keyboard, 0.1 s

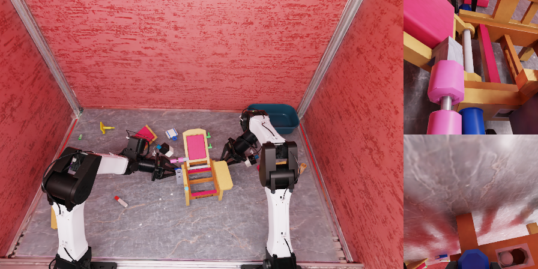R 109 808 513, -60 76 -25, 12 -23 -97, 21. L -87 818 477, 93 36 1, 11 -25 -96, 18. Camera 872, 2 78 63, 100 -2 0

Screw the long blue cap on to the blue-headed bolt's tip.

R> x5 L> x7
